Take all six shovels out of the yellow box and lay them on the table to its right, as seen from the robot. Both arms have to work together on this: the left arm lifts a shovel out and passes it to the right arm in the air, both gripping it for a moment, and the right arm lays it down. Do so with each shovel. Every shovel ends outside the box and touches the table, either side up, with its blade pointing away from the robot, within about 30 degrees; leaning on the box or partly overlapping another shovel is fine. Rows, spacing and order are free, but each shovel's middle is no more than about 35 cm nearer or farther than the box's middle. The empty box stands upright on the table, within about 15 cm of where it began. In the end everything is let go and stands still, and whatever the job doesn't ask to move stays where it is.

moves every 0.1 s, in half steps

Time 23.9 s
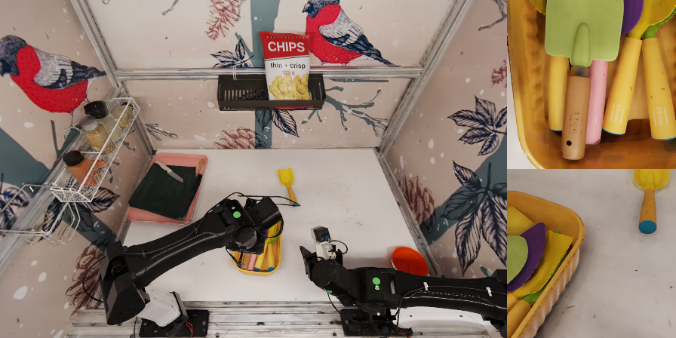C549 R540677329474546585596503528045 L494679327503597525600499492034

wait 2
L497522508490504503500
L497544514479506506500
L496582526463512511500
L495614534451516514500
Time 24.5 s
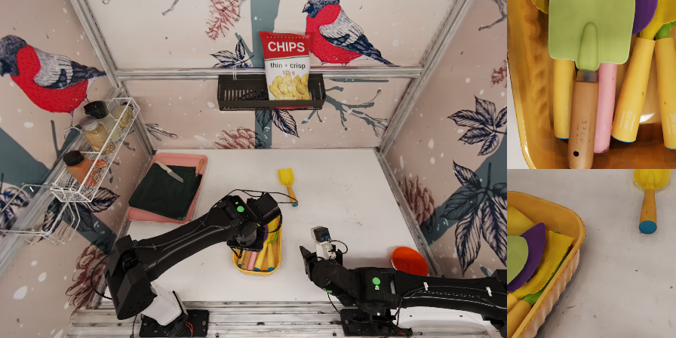C549 R540676329474546585596503528045 L493685331499599516599503490034

L500630522457518511500
L506630506468516503500
L510608497482512497500
L516588499491508491500
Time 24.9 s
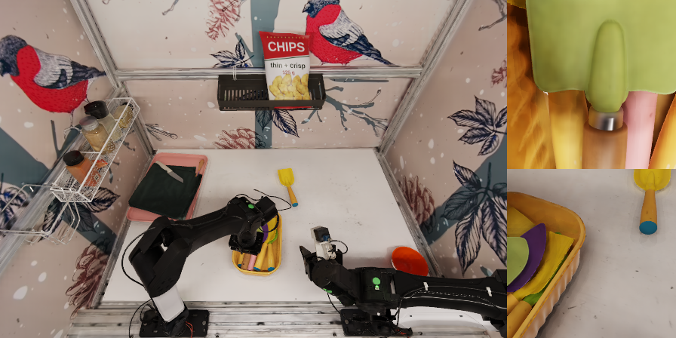C549 R540676329474545585596504528045 L491705332493600501598507483034

L518564505497504492500
L516550505497502492500
L514530505496500494500
L508520501494500496500
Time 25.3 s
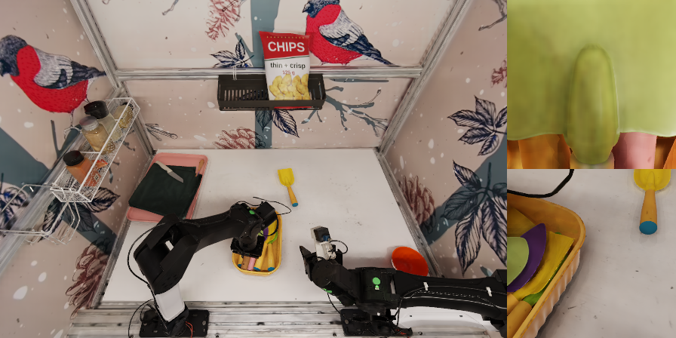C549 R540676329474545585596504528045 L493711333496600503598504482034

L504514498494500498500
L502512496492500499500
L498512494492500499500
L498512494492500501500
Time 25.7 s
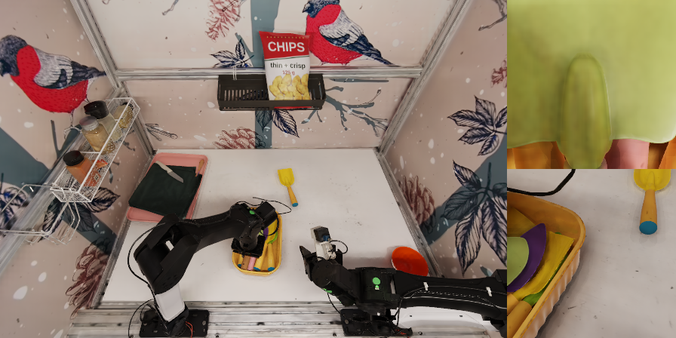C549 R540676329474545585596504528045 L493711334497600503598503481034

L498512496492498501500
L496512496494498502500
L496512496
L496512496
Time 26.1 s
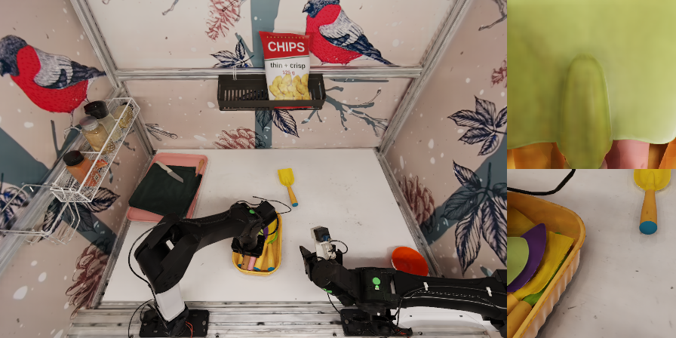C549 R540676329474545585596504528045 L493711334497600502598503482034

L496510494
L496510494496500502466
L496510494496500502466
L496510494496500502478
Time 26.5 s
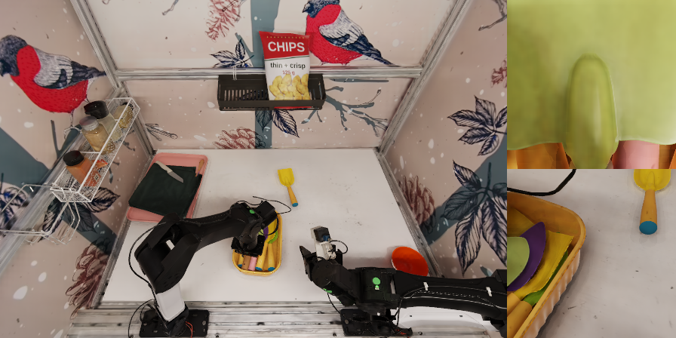C549 R540676329474545585596504528045 L493711334497600502598503482023

L496510494496500502478
L496510494496500502478
L496510494
L496510494
L496508494
L496508494
L496508494
L496508494
L496508494
L498508494
R492500497 L500488496496496502490
R486500497 L502466496496494502490
R472502494500502498500 L506428498498490502490
R459496491502504500500 L508390501500486500490
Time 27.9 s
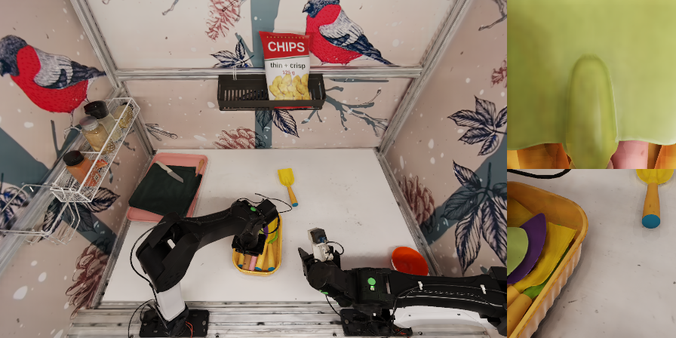C549 R538679328475548584596500529045 L494708334497600499599503483023

R443488490504506504500 L517388511504478500490
R435478491505510508500 L519402514504474500490
R430476493505512510500 L532428523506460502490
R432478493505512510500 L544448531506450504490
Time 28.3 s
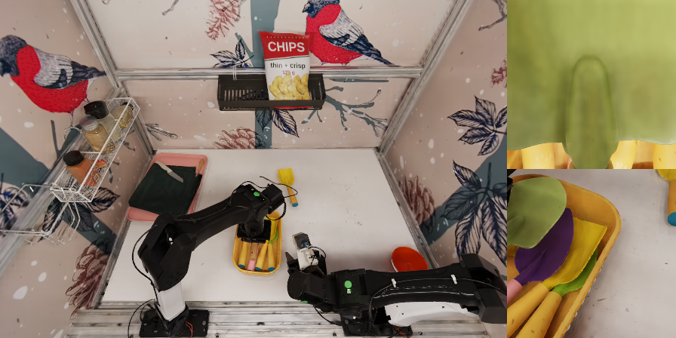C549 R529680326476548584596498528045 L499695338499600501600501494023

R442478493505512508500 L557460543506442504490
R450480494505510508500 L561458547510440505490
R464482495506510506500 L547458540510446505490
R474486496506508502500 L532460529510454505490
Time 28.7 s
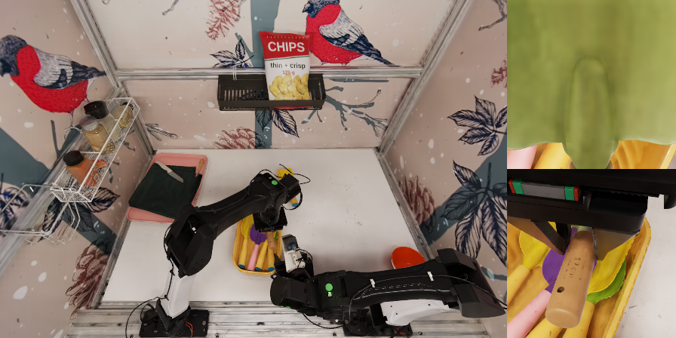C549 R520680324478547585597501525045 L512692346498600502598501522023

R486486499506506500500 L507468511508470507490
R494486502506504500500 L496474502506480506490
R500486502506504500500 L490476499506490506490
R500486502504504500500 L494476500506494504490
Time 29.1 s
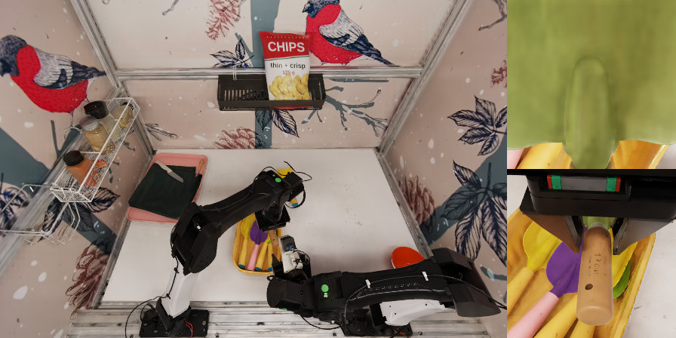C549 R518680324478547586597502524045 L512692347496600501595503531023

R500486502 L496476502508496503490
R500486502 L498476502508496503490
R498488502 L498480502508498503490
R500494500 L498482502
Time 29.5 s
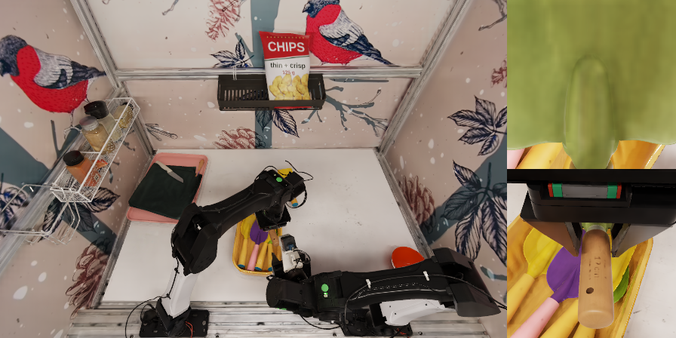C549 R518678324479545587597502522045 L512690347495600503595504532023

L498488502
L498492502
L500492502
L500492500
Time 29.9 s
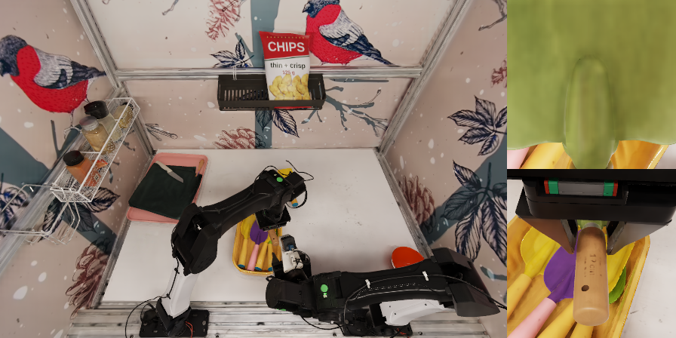C549 R519678324480545587598501522045 L512690347494600504594505533023

L502494500
L500494500
L502494500
L502494500
L500496500
hold
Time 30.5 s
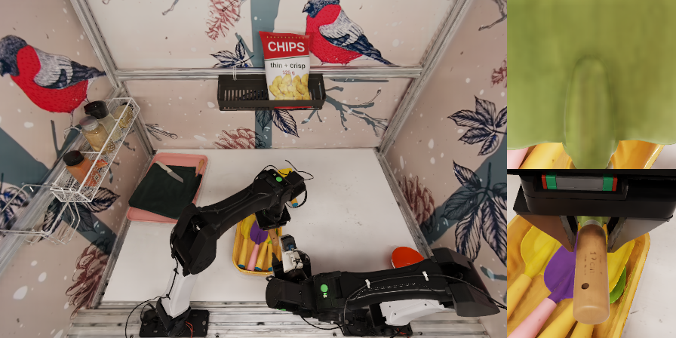C549 R519678324480545587598501522045 L512689347494600505594504533023

hold
hold
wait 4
R493508515
R490514531
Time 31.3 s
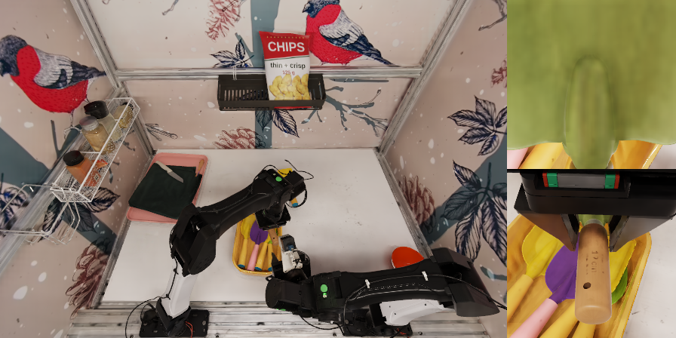C549 R518678324480545587598502522045 L512689347495600505594504533023

R484526551
R483536563
R482542557
R480540547498492498500
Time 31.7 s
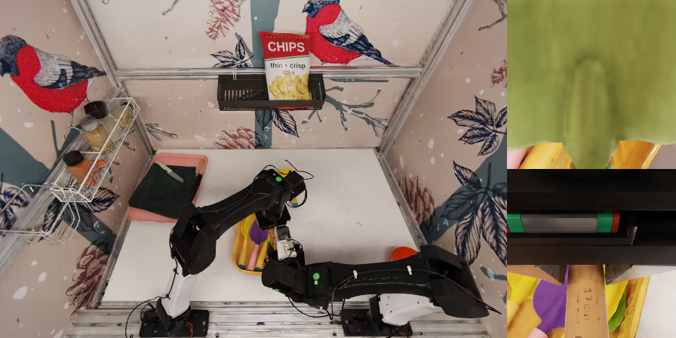C549 R516682334482545588598501519045 L512689347495600505594503533023

R481530533498492500500
R486524525500492500500
R491518513498494500500
R498516506498494500500
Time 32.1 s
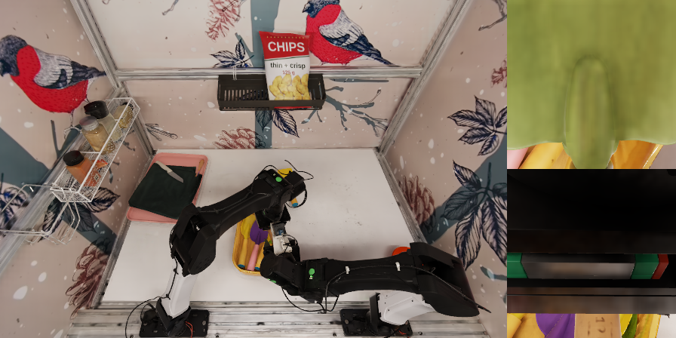C549 R514684337480544588598502521045 L512689347495600505594504533023

R502514502
R506514502
R508516503
R508516503
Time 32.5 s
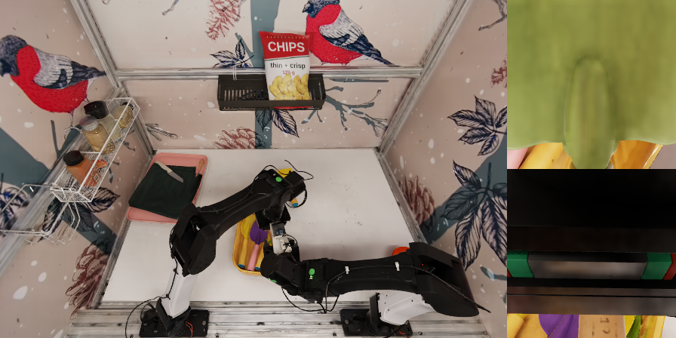C549 R514684337480544587598502522045 L512689347495600505594504533023

R506512502
R502504500
hold
hold
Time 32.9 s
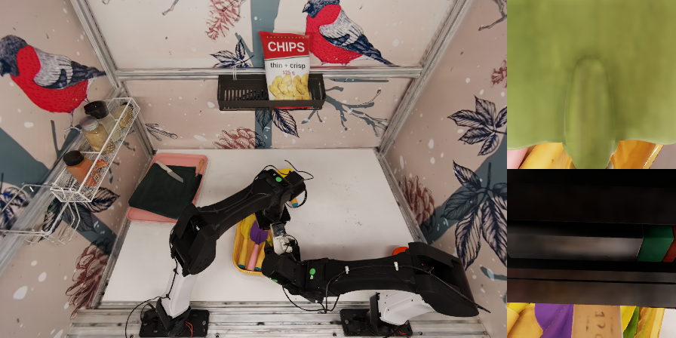C549 R514686338479545587597501523045 L512689347495600505594504533023

hold
hold
R502498502500500500460
R502498500500500500460
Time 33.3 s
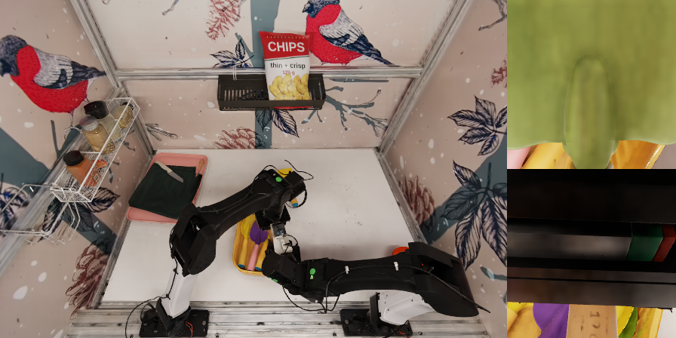C549 R514686338479545587597501523025 L512689347494600505595504532023

R500496500500500500475
R498496500500500502478 L504500500
R498496500500500502478 L504500500
R498496500500500502478 L504500500
R498496500
R498496500
R498496500
R498496500
R498496500
R498496500
R498496500 L502500500500500500514
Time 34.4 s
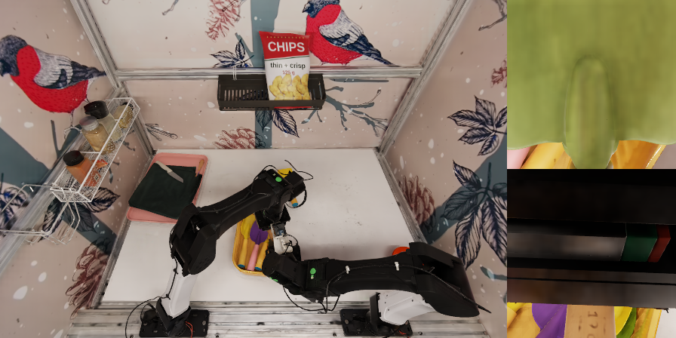C549 R514686338479546586597500523023 L512689347494600505594504533023

R498496500 L502500500500500500511
R498496500 L502500500500500500509
hold
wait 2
L496474504504500502500
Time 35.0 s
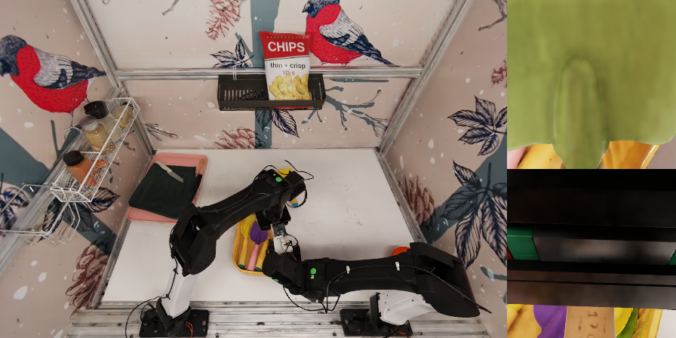C549 R514686338479546586597501523023 L512689347495600505595503533033

L495448508506500502500
R522500500 L483430511508500505500
R546502498 L469430510508500507500
R583508511 L444464492505506512500
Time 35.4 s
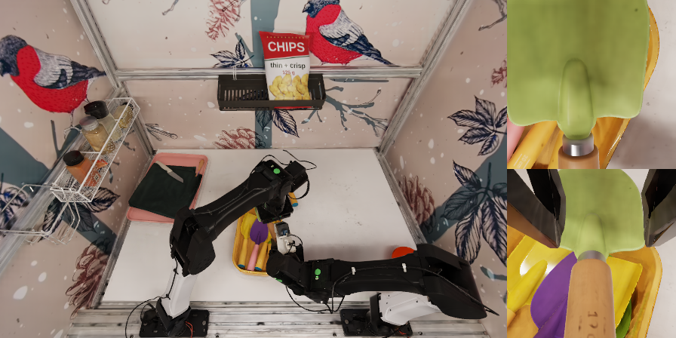C549 R518685337478545587597503523023 L513678349499599510595498532033

R608518526498504496490 L431486479503510514500
R605526570495506492490 L432502451507528513500
R582528601493504491490 L441508433513544507500
R565532621491500491490 L452514422520556504500
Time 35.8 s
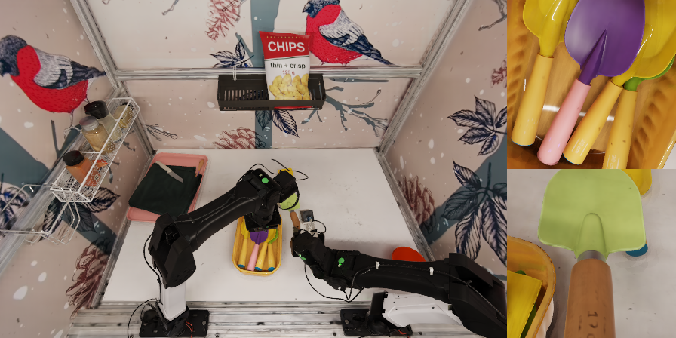C549 R537686351488546588599504511023 L502679339494599511598503520033

R553534622491494491490 L466516419524564500500
R545536620489490491490 L481514440522556498500
R537528623490488495490 L485514461520546498500
R528526629494486500490 L497508492516528499500
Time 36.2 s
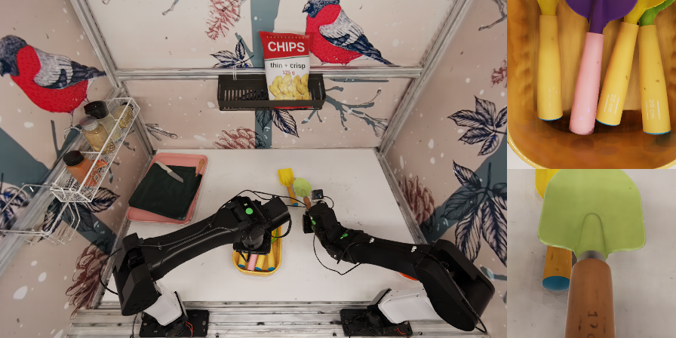C549 R551692371496553584600501504023 L497681325500598519600502493033

R528532631498486502490 L498508506512516501500
R522558610500484502490 L501504514508508501500
R515574593502482502490 L497506512506504502500
R499572562506482502490 L495506508506502502500
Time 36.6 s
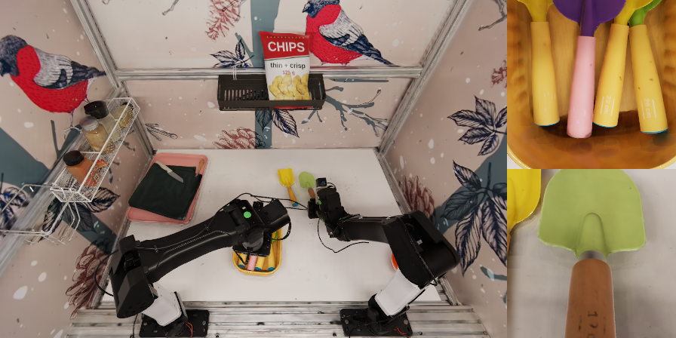C549 R559704388497558582600501504023 L498681326502598521599501489033

R488562545508484503490 L493506508504502504500
R482534529512486505490 L494506506
R480522521512488505490 L496502506
R489514513508492503490 L498502502
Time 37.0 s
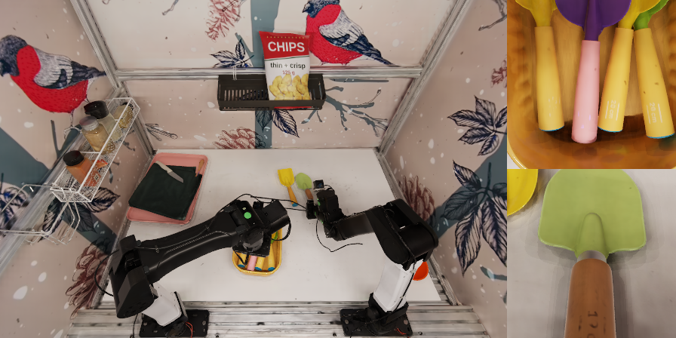C549 R558710392493555583600502508023 L498681326500597523599502488033

R493512508504494500490
R496512502
R496514502
R496516500
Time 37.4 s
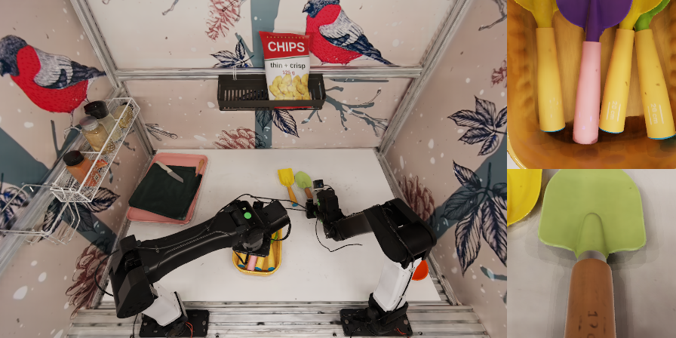C549 R557710392492553584600502508023 L497681326500597523599503488033

R496516500
R498514498
R498508498
R500506498
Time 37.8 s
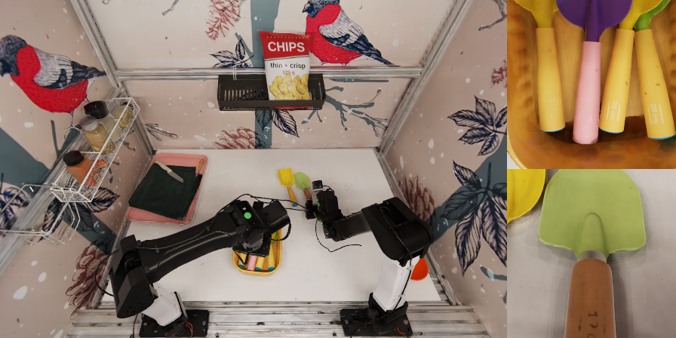C549 R557711392491553584599502510023 L497681326500597523599503488033

R500506498
R500506498
R502504496
R502506496
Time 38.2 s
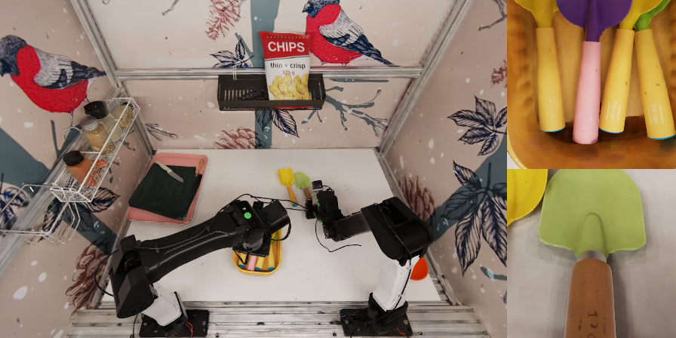C549 R557711393490553584599502510023 L497681326500597523599503488033

R502504496
R502504496
R502506496
R502504496
R502504496
R502504496
R502504496
R502504496
R502504496
R502504496
R502504496
R502504496
R500504498498500500524 L499518510496502500500
R500504498498500500524 L500534520492504501500
R500504498498500500520 L503566538484508503500
L510590553476512502500
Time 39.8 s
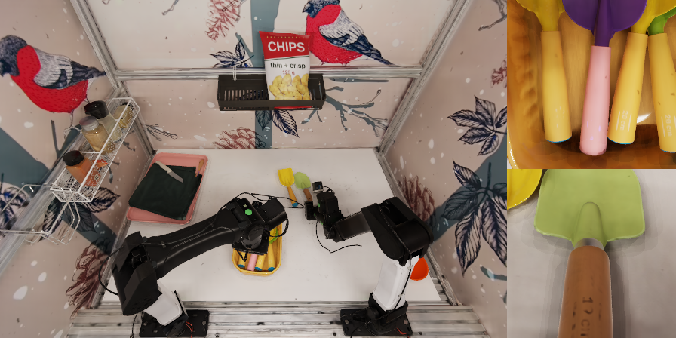C549 R557713392491555583599501510045 L496687330498598518599505488033

R498480502 L516610555476516502500
R498466500 L520616552478518498500
R498436494 L523606534486516495500
R499404492506500502500 L522594522495512492500
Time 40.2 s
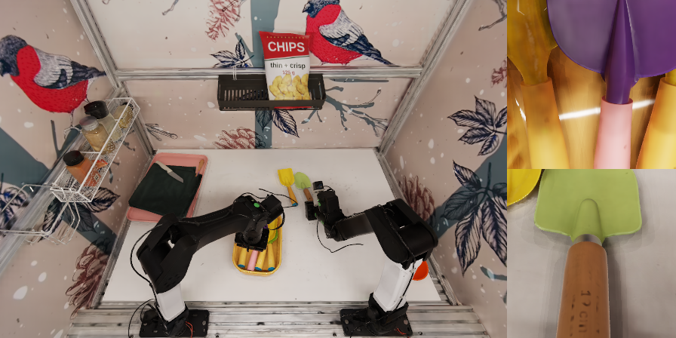C549 R558709391491556582599501510045 L496705337494600506598507483033

R495390486506500502500 L523576516499508490500
R494396479 L521562514501506490500
R492424479 L519546516503504490500
R486444479500498500500 L515536513503502492500
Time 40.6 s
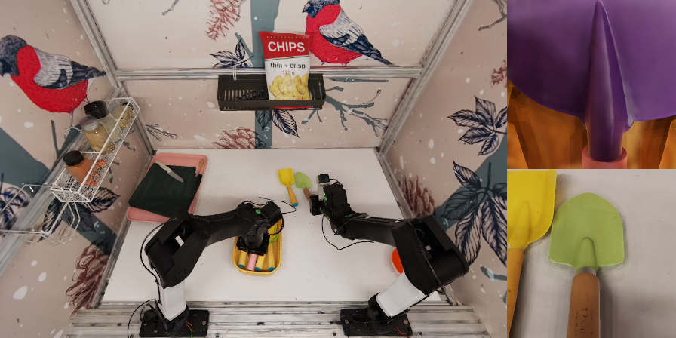C549 R559696387491554584599501510045 L497714337497600506598505481033

R485466487 L511522511
R488474495 L509514509
R490476501 L508510507
R490472505508502503500 L506508504
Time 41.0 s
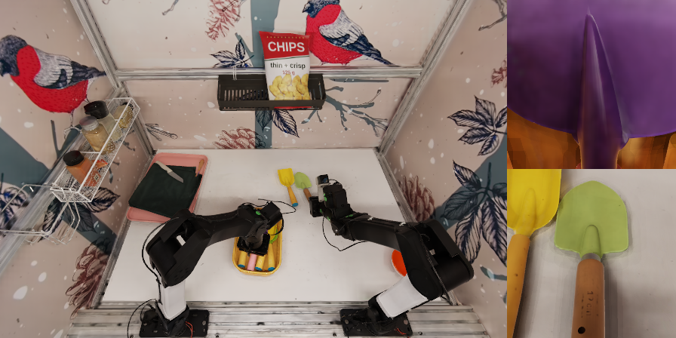C549 R558696385491557582599501511045 L498716338498600507598504481033

R487468507508502503500 L504510502
R487468507510502505500 L504510502
R489470509508500505500 L504508502
R495474510508500503500 L502504500
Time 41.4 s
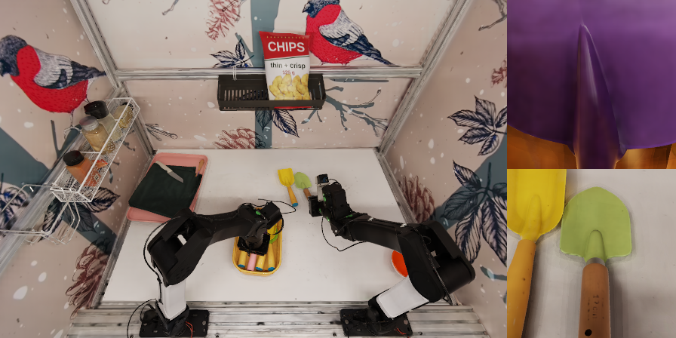C549 R557694385490555583599501511045 L498717338498600507598503481033

R497482510506500502500
R498490504
R498496502
R498496502
R498496502
R498496502
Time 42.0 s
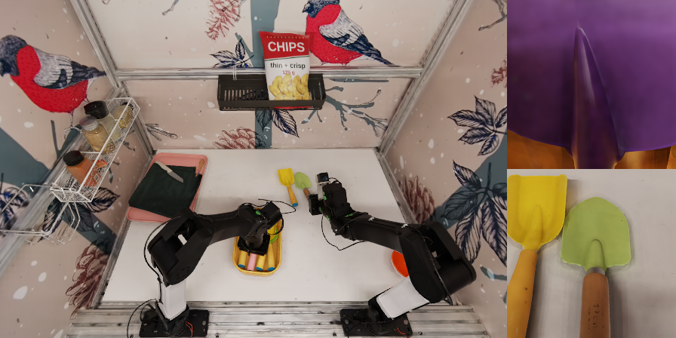C549 R557692386490554583599502510045 L498717338498600507598503480033

R498496502
hold
hold
hold
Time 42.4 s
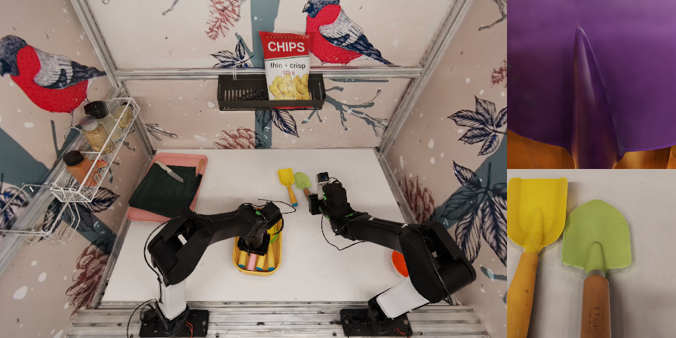C549 R557692386490554584599502511045 L498717338498600507598503480033

R491492483 L500500500500500500467
R483484467 L500500500500500500467
R467476431502498500500 L498500500500500502483
R462484399498498498500 L498500500500500502485
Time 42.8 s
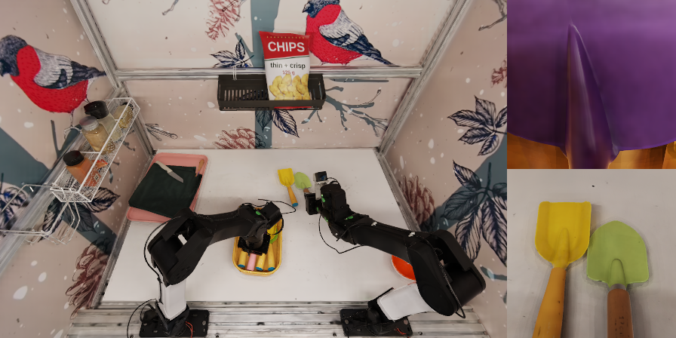C549 R551684381486548587599504514045 L498717338499600506598502480016

R462498375492498495500 L500476502500498502485
R464506369490502493500 L500452502500496500485
R470512369489504491500 L504406506502490500490
R474520370489508487500 L507366511502486498490
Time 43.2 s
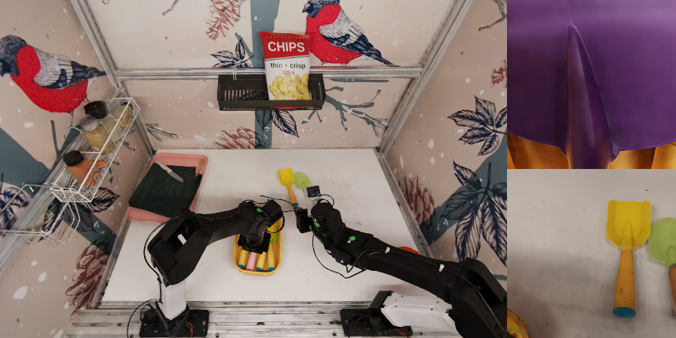C549 R538675361477544587597507522045 L499712339498600505598503481016

R478530374489510485500 L511362513504480498490
R481538378491512483500 L508378507502478498490
R481534382495512484500 L510420505498464504490
R479520388499514486500 L519446508496450506490
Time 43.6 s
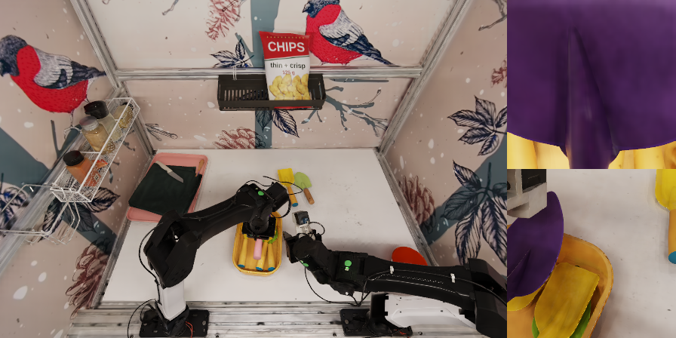C549 R526676338473546584596506528045 L503695342500600507600500493016

R476510398503514488500 L537458517498440506490
R479512406505516488500 L542468521498434506490
R495518429505516486500 L535474515498440506490
R508518450507516487500 L523474510500450506490
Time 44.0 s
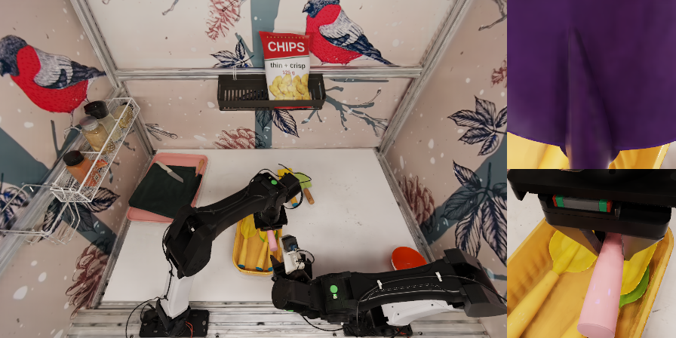C549 R517675320471546584595508529045 L512691347499600505598500521016

R523516484507516487500 L504480502499466508490
R528516500507514485500 L496484498499478508490
R529516510507512485500 L492488495501488508490
R525514510507508483500 L492490495502494506490
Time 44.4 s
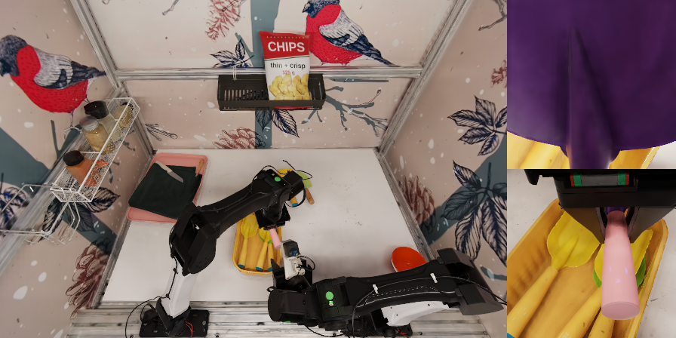C549 R517675318474546585597509524045 L512690347497600503595502531016

R521516510507506483500 L496490498504496504490
R519514508507504483500 L496490498504498504490
R515512507505504484500 L498490500
R512508505505502490500 L498492502
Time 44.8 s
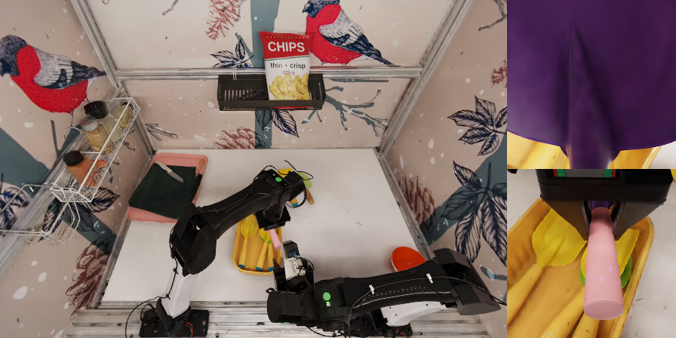C549 R519677319478545587597503523045 L512689347495600504595503532016

R508504503502502494500 L498496502
R504502502
hold
hold
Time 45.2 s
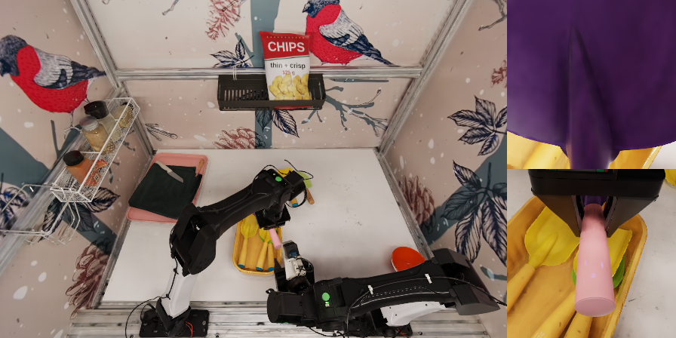C549 R520677319480545587597501522045 L512689347495600505595503533016

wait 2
R494508520
R489514537
R483526561
R478540573498494498500
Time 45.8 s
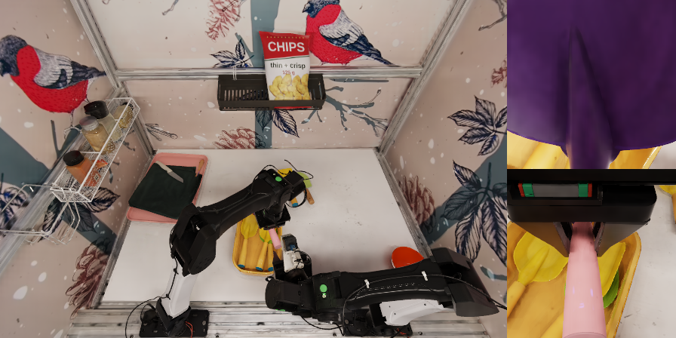C549 R520678326483543589598501518045 L512689347495600505595503533016

R471544564496490500500
R464538551496486502500
R463526533496486504500
R468522524498488504500 L500500494
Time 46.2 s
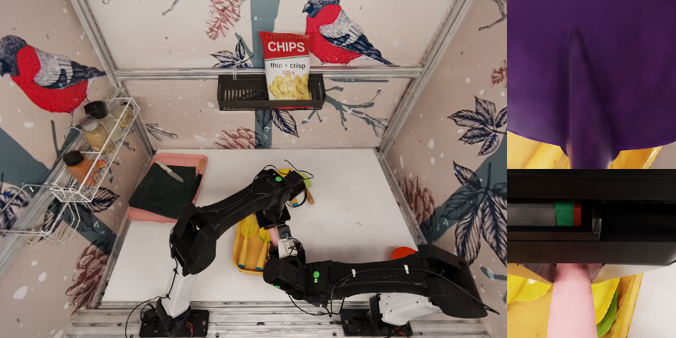C549 R517683335484544588598499519045 L512689348495600506594503533016

R475514508498488504500 L500502494
R484510501498490504500 L500502496
R490510499496492502500
R492510497496492502500
